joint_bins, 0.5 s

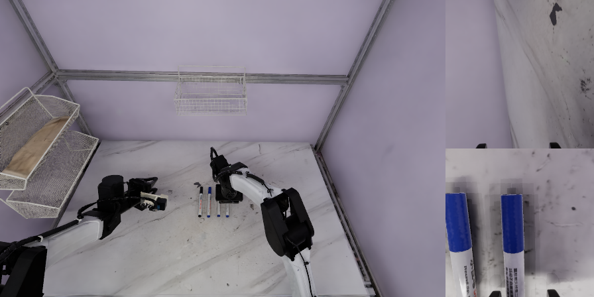R joints 28 127 100 -53 6 28, 418 -97 24, 20 -2 -98, -1 -100 1, 28. L joints -8 88 42 19 19 94, 419 184 129, 77 -45 -45, -43 14 -89, 36. Camera -43 -49 823, 68 -3 -73, -1 -100 2

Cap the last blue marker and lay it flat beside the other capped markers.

100 108 117 119 128 131 79 128 128 128 128 128 128 100
